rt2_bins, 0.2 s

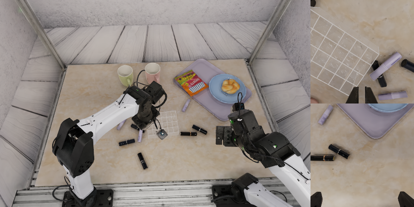R 196 -264 198, 56 -6 -82, -7 -100 3, 94. L 283 50 120, 9 -11 -99, -61 78 -14, 7. Camera -83 26 873, 53 -1 -85, -3 -100 -1

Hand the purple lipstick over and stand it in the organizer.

0 127 128 129 130 128 128 0 128 128 130 125 128 138 170
